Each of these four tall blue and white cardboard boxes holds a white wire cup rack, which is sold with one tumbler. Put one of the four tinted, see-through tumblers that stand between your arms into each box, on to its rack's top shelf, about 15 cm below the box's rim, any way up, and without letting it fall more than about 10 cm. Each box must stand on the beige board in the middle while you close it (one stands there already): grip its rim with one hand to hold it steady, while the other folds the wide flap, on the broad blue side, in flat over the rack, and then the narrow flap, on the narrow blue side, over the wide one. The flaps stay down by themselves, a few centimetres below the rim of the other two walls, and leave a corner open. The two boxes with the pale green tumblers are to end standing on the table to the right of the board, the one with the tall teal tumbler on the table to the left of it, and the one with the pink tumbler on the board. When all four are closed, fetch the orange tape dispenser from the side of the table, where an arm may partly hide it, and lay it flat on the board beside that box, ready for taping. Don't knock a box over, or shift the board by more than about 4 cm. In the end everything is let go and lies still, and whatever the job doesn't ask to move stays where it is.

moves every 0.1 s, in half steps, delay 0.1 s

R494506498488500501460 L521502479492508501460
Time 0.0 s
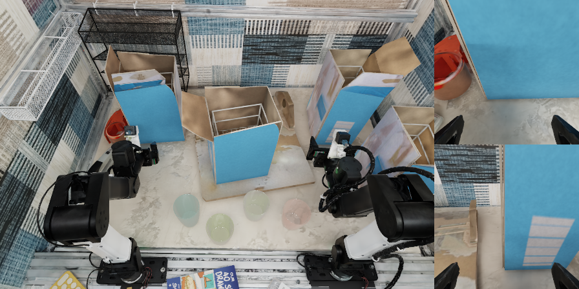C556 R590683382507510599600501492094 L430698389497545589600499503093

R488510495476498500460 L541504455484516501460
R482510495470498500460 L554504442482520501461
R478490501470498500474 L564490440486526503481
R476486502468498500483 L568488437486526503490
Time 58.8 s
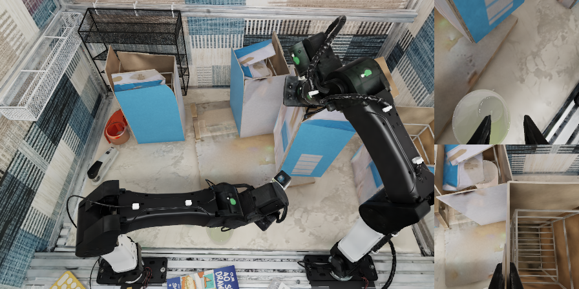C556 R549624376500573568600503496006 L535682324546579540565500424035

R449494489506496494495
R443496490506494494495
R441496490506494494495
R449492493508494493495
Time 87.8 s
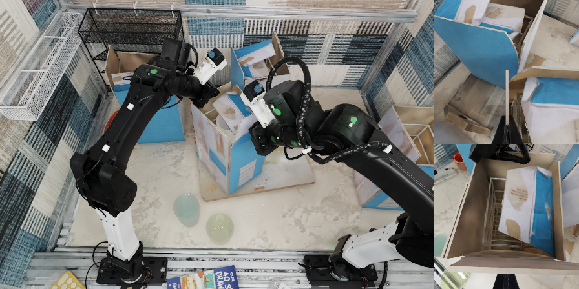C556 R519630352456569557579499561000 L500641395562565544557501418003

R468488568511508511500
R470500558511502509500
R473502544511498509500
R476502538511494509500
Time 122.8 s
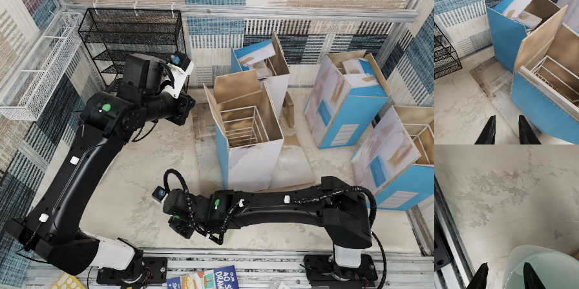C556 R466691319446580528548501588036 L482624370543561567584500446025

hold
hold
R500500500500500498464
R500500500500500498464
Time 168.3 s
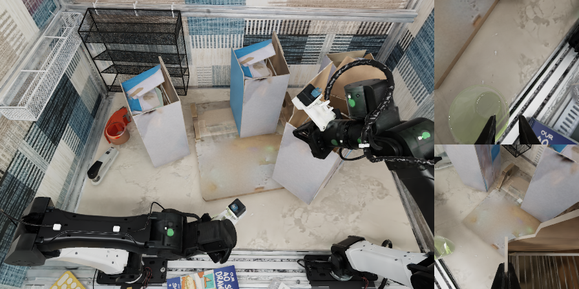C556 R545630349445566551567498575003 L506684304548581533562496422025

R409464484521426509499 L501492518510490499500
R410466480519426509499 L501492518510490499500
R412468476517426509499 L501492516510492499500
R414470474517426511499 L501490516512492497500
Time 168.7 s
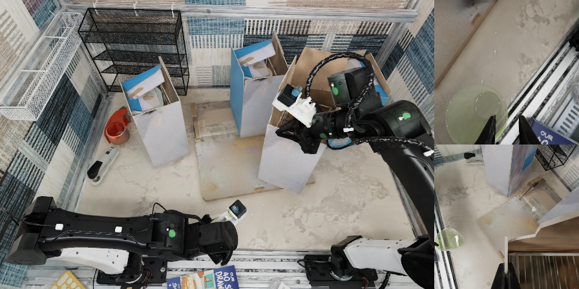C556 R534629348432565534542497591003 L506684304547582534562496422025

R416474471517426511499 L501488514510492497500
R418478471515424511499 L501490514510494497500
R416486473515426513499 L499492514508494499500
R414492476513426515499 L501492512508494499500
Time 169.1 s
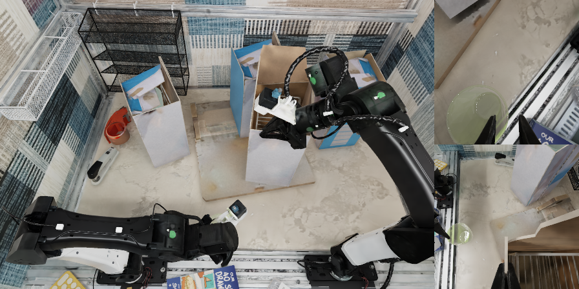C556 R524629347426566513514496599003 L506684304547581535563497422025

R422506477513434515499 L501492510506494500500
R431510483511444517499 L501494508504496500500
R449500483511460517499 L500494504
R463500482507470518499 L502494502
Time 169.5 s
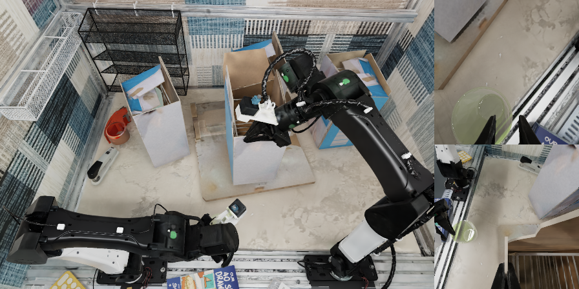C556 R515635347425566494488496599003 L506684305546580539565500424025

R473500482505478516499 L502494500
R475508482503482516499 L502494500
R477502485503484516499 L502494500
R477492485503486516499 L502496500
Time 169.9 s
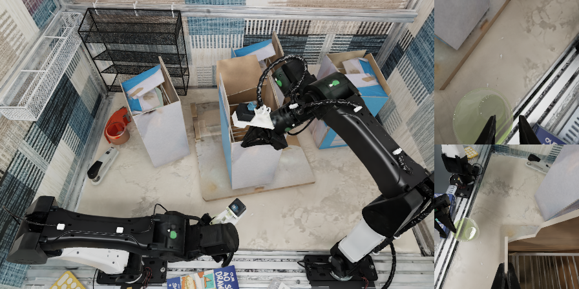C556 R515639346427567489484498599003 L506683305546580539565500424025

R479484485503488516499
R481488483501488514499
R481494483499490512499
R483500481495490510499
R483504481493490509499
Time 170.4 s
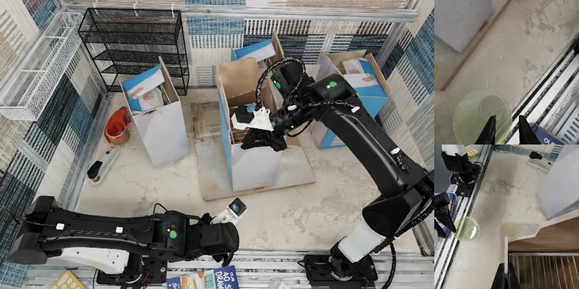C556 R515640346427568489484498599003 L507683305546579539565499424025

R483504481493490509499
R483504481493490509499
R483504481493490509499
R483504481493490509499
R483504481493490509499
R483504483493490509499
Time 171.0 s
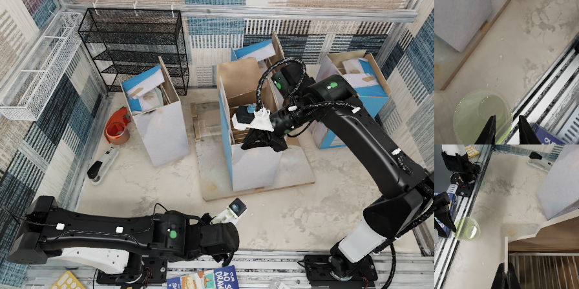C556 R515640345427567489484498599003 L506683305546580539565500424025

R483504483493490509499
R483504483493490509499
R499496490491492513525 L500500498500500500510
R514486495487492517525 L500500498500500500510
R518466497489492519517 L500500500500500500506
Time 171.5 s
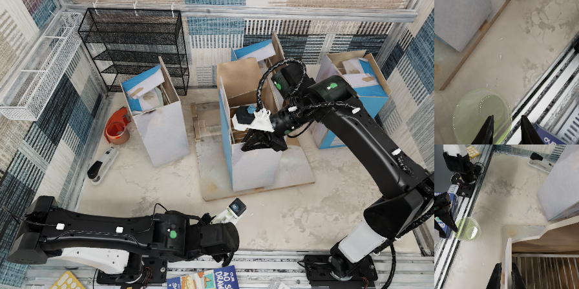C556 R515640345426566488483499598018 L506683305546580539565499424032

R516448497491494521500
R506432498493494522500
R502430498493496522500
R505434508493506522500
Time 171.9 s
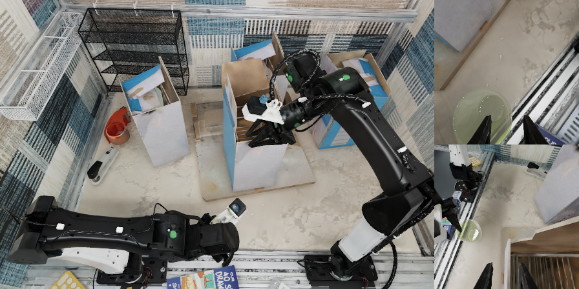C556 R519633347422561488483498599026 L506683305546580539565499424034

R509440511493512520500
R519444513493524520500
R529440514495534522500
R537440512499542522500
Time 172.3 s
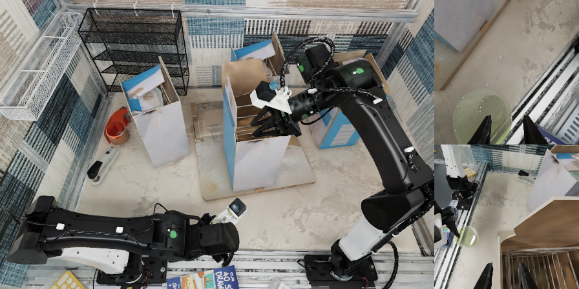C556 R521627350418557494492499600026 L506683305546580539565499424034

R541444513499546522500
R539454519501548520500
R540468529501552516500
R540476535501554514500
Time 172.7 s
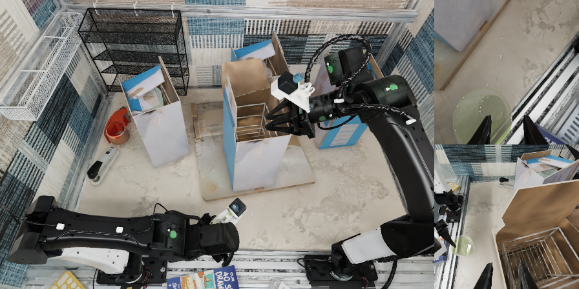C556 R530621351415550516519500598026 L506683305546580539565499424034

R543476539503556512500
R545476541505556512500
R547476541507558512500
R547478541507558512500
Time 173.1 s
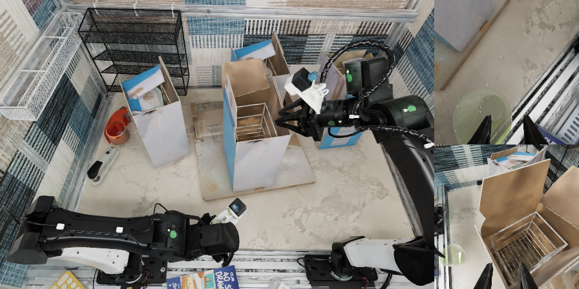C556 R536621354420548536541501591026 L506683305546580539565499424034

R549478543507558512500
R551476543509560511500 L504498500500500496500
R555478544509560511500 L510496499502502494500
R553478541511558511500 L512512499502502498500
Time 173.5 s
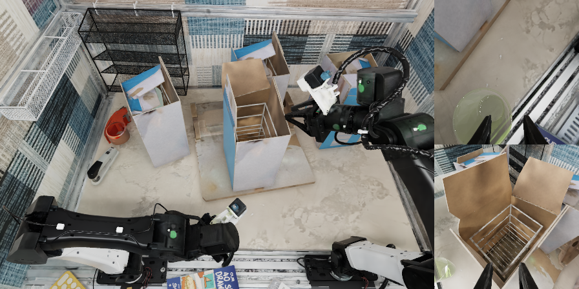C556 R543621357432547556564502576026 L506683305546580539565499424034

R551478537511556511500 L516530501
R544478533511550509500 L514548503502502502500
R536478528511544509500 L508554505
R530478526511538507500 L504548506500502504500
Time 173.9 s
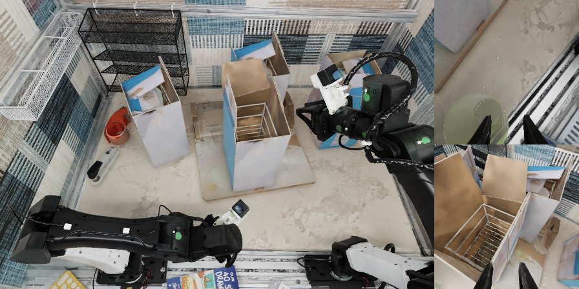C556 R551622361449546573582502557026 L508686305546580539565499424034

R519480521511526507500 L504530506
R515478517511520507500 L504526506
R511478515511516507500 L500528506
R509476511511514507500 L498532506
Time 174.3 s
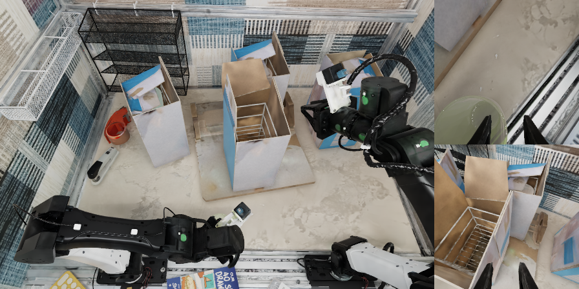C556 R554622363458546578589502546026 L510690306546580538565499424034

R507476512513514507500 L498532506
R507478512513514507500 L498530506
R507478512511514507500 L498530506
R505476510511510507500 L498526506
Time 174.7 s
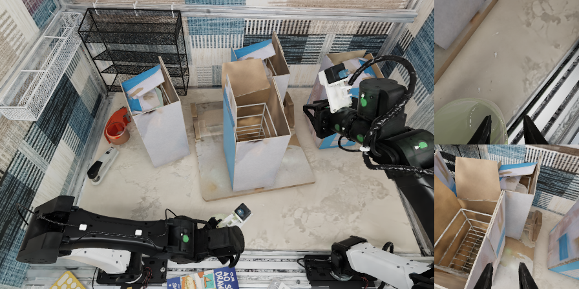C556 R556622364463545581591501541026 L510693306546580538564499424034

R501474508511506507500 L496520506
R497474508510504505500 L496514504
R496474506510502505500 L494514504
R494474506510502505500 L494516502
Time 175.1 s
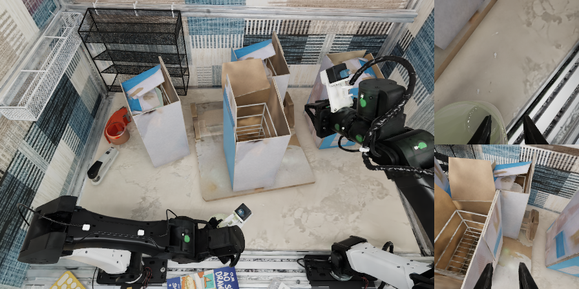C556 R557622364466545583593501538026 L510694306546580538564499424034

R496476506510500505500 L492516503
R496482504508500505500 L494512502
R498486502506500504500 L496506502
R500494500
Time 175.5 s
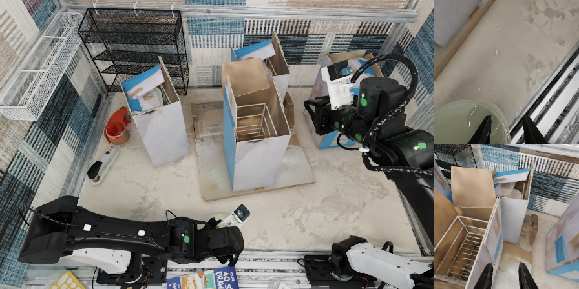C556 R556620365466541584593502537026 L509696307546580538564500423034

hold
R500506498
R500508498
R500508498
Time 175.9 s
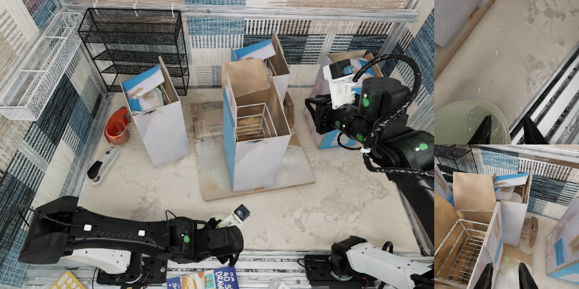C556 R556619365465539585593502537026 L510696307546580538564500423034

R500506500
hold
hold
hold
L500500500500500502465
